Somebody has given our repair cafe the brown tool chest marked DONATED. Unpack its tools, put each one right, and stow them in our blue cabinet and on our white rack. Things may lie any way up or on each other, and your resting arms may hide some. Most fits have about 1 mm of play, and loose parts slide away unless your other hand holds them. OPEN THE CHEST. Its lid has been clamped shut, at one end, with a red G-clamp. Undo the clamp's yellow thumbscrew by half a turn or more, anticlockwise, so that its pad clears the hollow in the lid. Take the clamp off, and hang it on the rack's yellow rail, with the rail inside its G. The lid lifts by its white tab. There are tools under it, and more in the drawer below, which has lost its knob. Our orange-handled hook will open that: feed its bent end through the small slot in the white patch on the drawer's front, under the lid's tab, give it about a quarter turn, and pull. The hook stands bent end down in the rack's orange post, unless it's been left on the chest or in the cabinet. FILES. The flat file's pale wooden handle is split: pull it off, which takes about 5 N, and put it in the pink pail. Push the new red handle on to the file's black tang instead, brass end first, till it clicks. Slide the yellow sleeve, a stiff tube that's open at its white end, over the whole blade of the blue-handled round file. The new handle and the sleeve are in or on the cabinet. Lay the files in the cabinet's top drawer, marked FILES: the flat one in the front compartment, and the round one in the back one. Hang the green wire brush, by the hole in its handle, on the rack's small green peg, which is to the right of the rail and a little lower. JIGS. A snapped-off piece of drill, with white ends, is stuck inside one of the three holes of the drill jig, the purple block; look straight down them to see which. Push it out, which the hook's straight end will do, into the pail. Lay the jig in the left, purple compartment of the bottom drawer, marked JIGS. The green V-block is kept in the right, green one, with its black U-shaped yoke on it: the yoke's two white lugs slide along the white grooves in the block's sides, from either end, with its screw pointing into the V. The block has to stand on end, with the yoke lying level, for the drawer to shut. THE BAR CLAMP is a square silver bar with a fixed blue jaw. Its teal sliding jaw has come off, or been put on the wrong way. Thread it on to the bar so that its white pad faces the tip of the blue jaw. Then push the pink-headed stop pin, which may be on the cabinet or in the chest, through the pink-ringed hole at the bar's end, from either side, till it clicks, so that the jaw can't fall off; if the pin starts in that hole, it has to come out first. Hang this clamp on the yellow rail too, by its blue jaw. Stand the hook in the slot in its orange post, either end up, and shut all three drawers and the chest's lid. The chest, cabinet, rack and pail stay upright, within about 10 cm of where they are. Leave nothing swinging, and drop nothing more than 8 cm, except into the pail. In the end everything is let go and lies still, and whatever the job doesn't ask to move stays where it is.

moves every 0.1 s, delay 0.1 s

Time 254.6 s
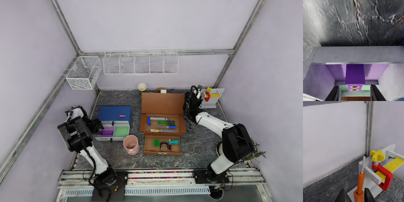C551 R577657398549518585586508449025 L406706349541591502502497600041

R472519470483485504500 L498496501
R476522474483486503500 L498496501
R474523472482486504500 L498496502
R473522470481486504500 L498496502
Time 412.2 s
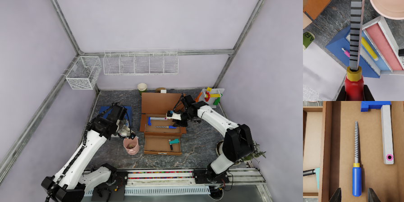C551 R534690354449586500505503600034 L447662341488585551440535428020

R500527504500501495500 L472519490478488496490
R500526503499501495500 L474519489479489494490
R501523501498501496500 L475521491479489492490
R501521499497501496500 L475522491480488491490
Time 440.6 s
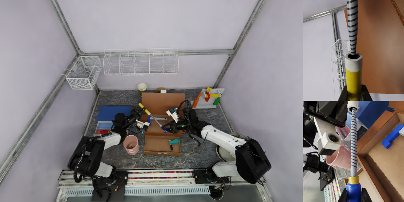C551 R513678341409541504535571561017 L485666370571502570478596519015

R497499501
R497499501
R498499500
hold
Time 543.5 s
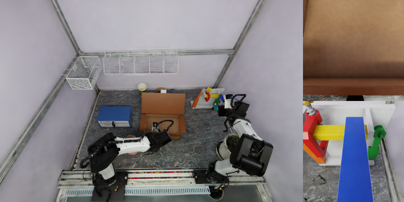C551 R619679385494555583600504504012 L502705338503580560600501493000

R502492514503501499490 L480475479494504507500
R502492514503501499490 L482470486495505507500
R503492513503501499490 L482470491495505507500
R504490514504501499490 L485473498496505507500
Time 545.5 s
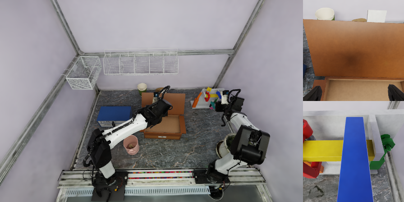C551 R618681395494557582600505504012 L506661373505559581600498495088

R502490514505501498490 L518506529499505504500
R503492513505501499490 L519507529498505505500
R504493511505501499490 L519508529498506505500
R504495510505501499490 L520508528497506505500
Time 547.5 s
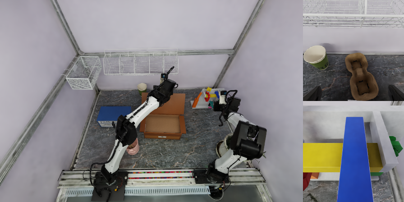C551 R619686400495554584600503504012 L516655411500546589600501500088

R500502501 L513528490490509502500
R499502500 L513528490490508502500
R499502499 L512528490490508502500
R499502499 L511527490490508502500
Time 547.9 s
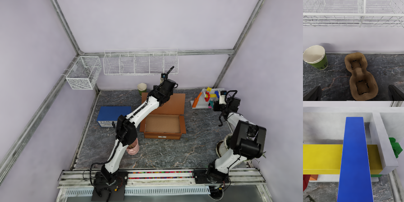C551 R619686400495554584600503504012 L516655412501546589600501499088

R499502499 L510524492491506502500
R499502499 L508518494494505502500
R499502499 L505510496497503501500
R500502499 L502500498
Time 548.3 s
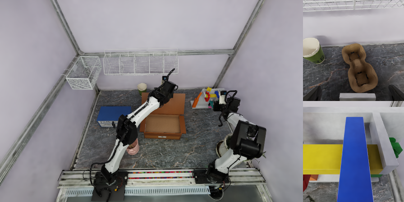C551 R619686400495553585600503504012 L518662410504554584600503493088

R500502499 L501497499
L500497499
R499502499 L500497499
R500502499 L499497499
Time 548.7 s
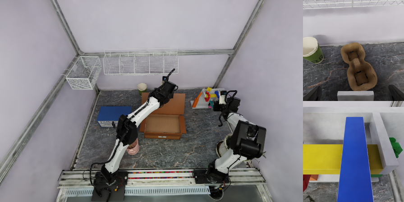C551 R619686400495553585600503504012 L518663410505554584600503492088

L499496499
L499496498
L499495498
L499495498
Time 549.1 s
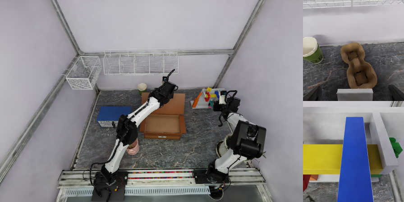C551 R619686400495553585600503504012 L518663410505554584600503492088

L499495499
L499495498
L499495498
L499496499
L500496499
L500496500
L500496500
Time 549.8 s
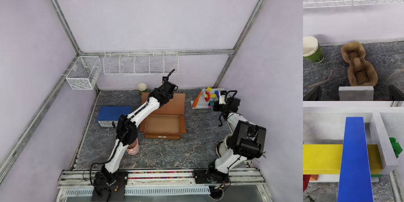C551 R619686400495553585600503504012 L518663409505554584600504492088

R500501499499500501518 L500495502500499499460
R499501499499500501518 L500494503500499500460
R499501499499500501515 L500493504501499499467
R500499501 L502496505501499499487
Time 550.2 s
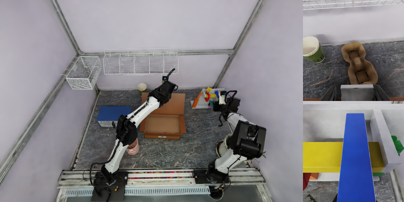C551 R619686400495554584600504504028 L518661409505555584600504492046

R500498501 L500502506501499499493
R500498501 L499502506
R501497502 L499502506
R501498502 L499502506
R501498502 L499502506501498500506
R501497501 L499502506
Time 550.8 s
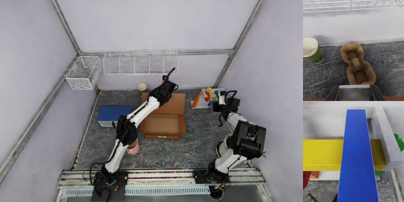C551 R619687400494555584600504504028 L518661409506554584600503491040

R501496501 L500502505
R501496501 L500502505
R501496501 L501502504
R501496501 L501502504
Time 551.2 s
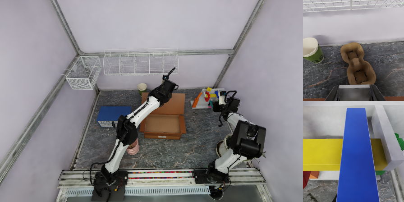C551 R619687400494555583600504504028 L518661409506555583600503491040

R501497501 L501501504
R501497501 L501501504
R501497501 L501501504
R500497501 L501501503
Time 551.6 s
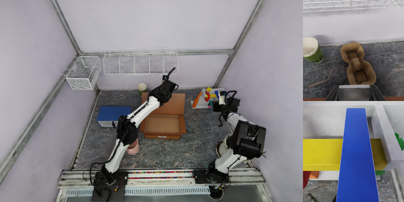C551 R619687400494555583600504504028 L518661409505555583600503491040

R500497501 L501501503
R500497501 L501501503
R501497501 L501501504
R501497501 L501501504
R501497501 L501501503
R500497501 L501501503
R500498501 L501501503
L500501503
L501500503
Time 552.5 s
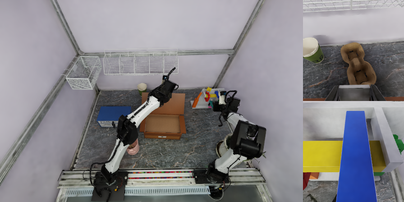C551 R619687400494554584600504504028 L518661409505555583600503492040

L501501502
R500494487 L501500502501500499514
R499489476499500500500 L501500502501500499511
R497490475 L501502500500500500506
R494491473 L499504498
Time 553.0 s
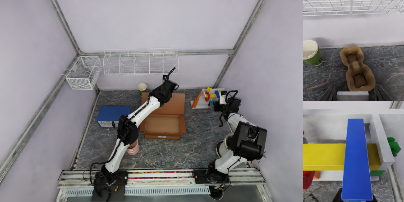C551 R619683398495552585600504504028 L519660411505552585600502493052

R491499475496500501500 L499506499497501502500
R490506475494500502500 L499507499497501502500
R489507478494500501500 L499506499497501501500
R489506482494500501500 L498503498497501501500
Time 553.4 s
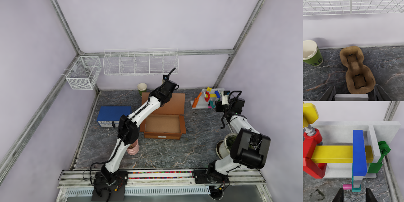C551 R618677393495551586600503504028 L519661411505552585600502493051

R489507484495500501500 L498500497
R490509485494500501500 L498500497
R489510487495500501500 L498501497
R489510488495500501500 L497502497
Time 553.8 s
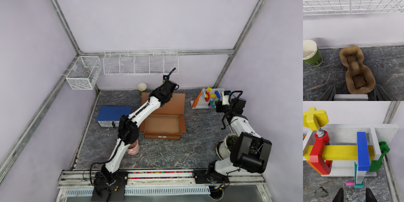C551 R616674391495550586600503504028 L519661411505552585600502493051

R490509488495501501500 L498502498
R492509488495501501500 L499502498
R494511489495501501500
R496513490495501501500
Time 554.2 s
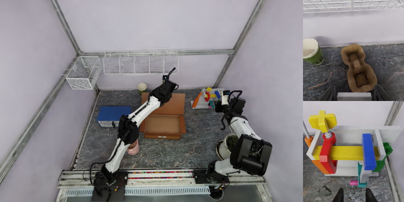C551 R614673390494550586600503505028 L519662411504554584600503493051

R496515491495501501500
R496515491495501501500 L501498500
R496514491495501501500 L501498500
R497511493496501500500 L500498500
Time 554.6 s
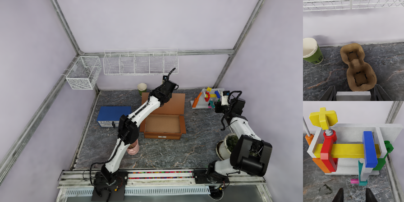C551 R613674389494551586600503505028 L519662411505554584600503492051

R499506496 L500498500
R500502498 L500498500
L500498500
hold
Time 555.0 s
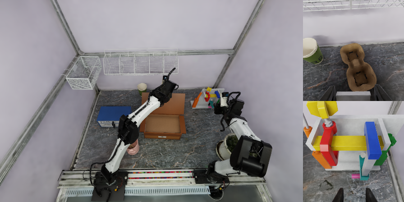C551 R613676388495554584600503504028 L519662411505554584600503492051

hold
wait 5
L500499500501500500485
L500498500501500500485
L500499500501500500492
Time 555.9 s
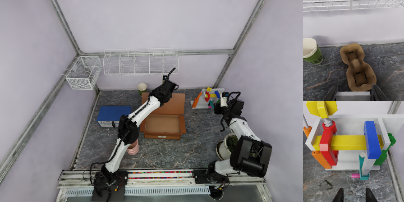C551 R613676388495554584600503504028 L519662411505554584600503492042

hold
hold
hold
L501499500500501500506
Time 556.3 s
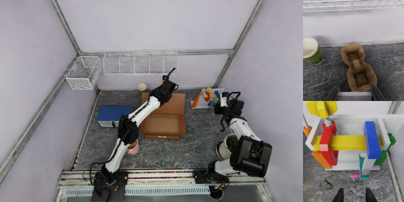C551 R613676388495554584600503504028 L518662411504554584600503493040

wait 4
L497496485496499501500
L494493471492498502500
L491492467491497502500
L490487455490497502500
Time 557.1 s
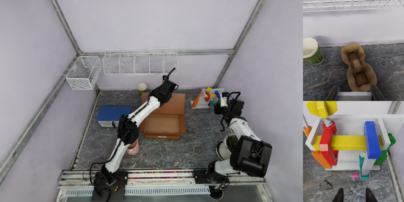C551 R613676388495554584600503504028 L518662410504554584600503493040

L490483447489498503500
L489486445489497503500
L489490444488497503500
L490493443489497502500
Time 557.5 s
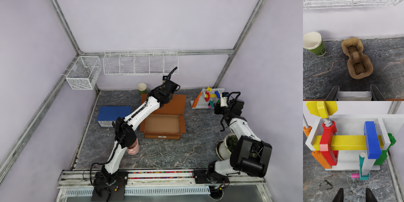C551 R613676388495554584600503504028 L518655399505559581600502493040

L491495447490497502500
L491499444490496501500
L492502443490496500500
L493504447490497500500
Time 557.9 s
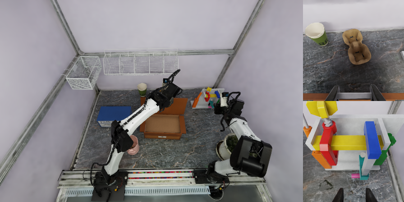C551 R613676388495554584600503504028 L518652388505563578600502493040

L494508446490497499500
L495512447490497499500
L495513450490497499500
L496518450490497498500
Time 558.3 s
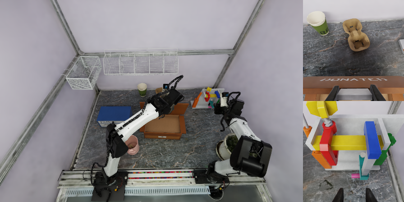C551 R613676388495554584600503504028 L517652373505567574600502492040

L498522450490497498500
L498523452490497498500
L499527454489497498500
L500532455489498498500
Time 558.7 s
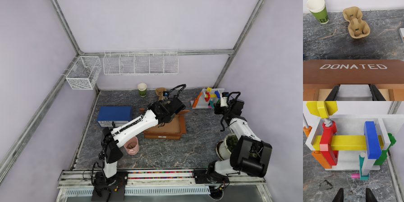C551 R613676388495554584600503504028 L517656362504570572600501493040

L500533457489499498500
L501538459488499498500
L502542463488499498500
L502542466488499498500
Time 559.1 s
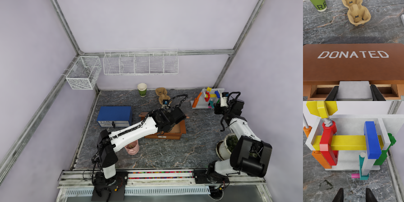C551 R613676388495554584600503504028 L516663351505573568600501492040

L502547468487499499500
L503551471486499499500
L503549475487499499500
L503548480487498499500
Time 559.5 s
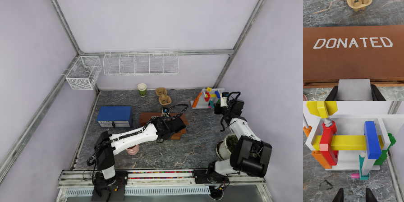C551 R613676388495554584600503504028 L516673343504577564600502490040

L504542484488498498500
L504538488490498498500
L504535491491498499500
L503532493492498499500
